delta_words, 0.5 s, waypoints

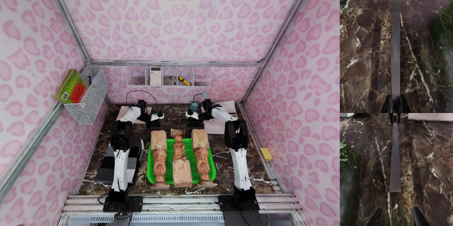R 124 823 600, -81 58 0, 0 0 100, 37. L -83 833 596, 72 69 2, 2 1 -100, 9. Camera 889, -1 76 65, 100 1 0

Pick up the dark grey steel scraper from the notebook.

R left 18 down 4 near 3 tipaway 0 close 1 L right 0 tipaway 0 close 9
